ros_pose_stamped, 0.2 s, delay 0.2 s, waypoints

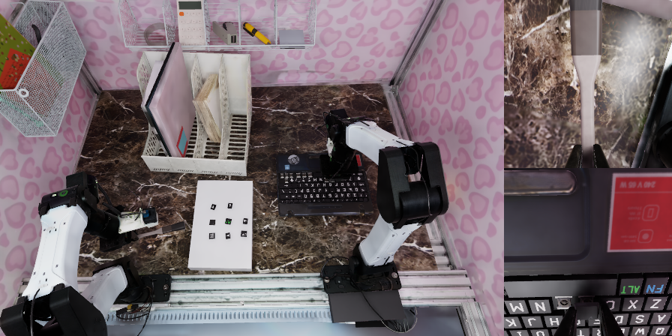R 287 -277 47, -1 -3 -100, -3 -100 3, 19. L 121 293 92, 4 -26 -96, -98 -20 2, 10. Camera -137 -27 875, 50 0 -87, -4 -100 -2
right_pose: {position: {x: 0.2870, y: -0.2774, z: 0.0470}, orientation: {x: 1.000, y: -0.016, z: -0.006, w: 0.016}}
right_gripper: {position: 0.0189}
left_pose: {position: {x: 0.1213, y: 0.2930, z: 0.0917}, orientation: {x: 0.768, y: -0.626, z: 0.099, w: 0.091}}
left_gripper: {position: 0.0097}

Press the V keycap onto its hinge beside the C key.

right_pose: {position: {x: 0.2874, y: -0.2768, z: 0.0584}, orientation: {x: 1.000, y: -0.017, z: -0.001, w: 0.012}}
right_gripper: {position: 0.0248}
left_pose: {position: {x: 0.1216, y: 0.2933, z: 0.0917}, orientation: {x: 0.768, y: -0.626, z: 0.096, w: 0.088}}
left_gripper: {position: 0.0000}
